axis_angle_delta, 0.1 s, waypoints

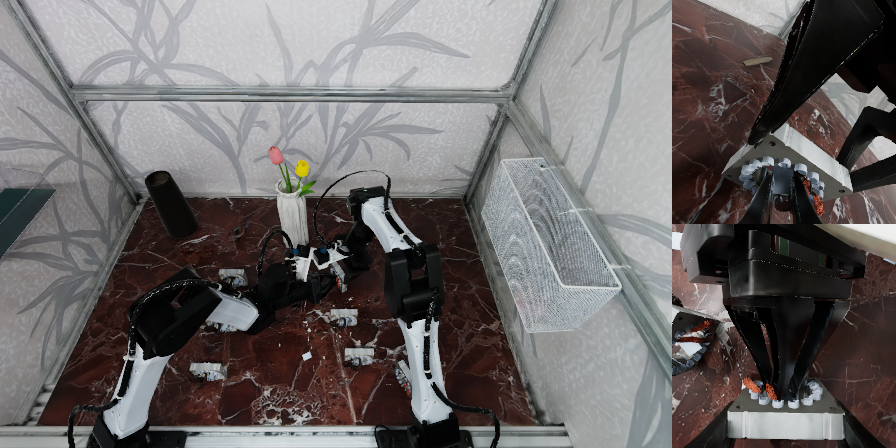R 397 -129 80, -21 38 -90, 87 49 0, 67. L 384 -110 58, 47 -85 -25, -57 -51 65, 14. Camera -102 -110 867, 64 -1 -76, 0 -100 1

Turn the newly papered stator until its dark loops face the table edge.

right position: 0.0 0.0 0.0; rotation: 0.26 0.94 0.21 0.3; gripper: 5.7
left position: 0.0 0.0 0.0; rotation: -0.08 0.80 0.60 0.4; gripper: 2.7
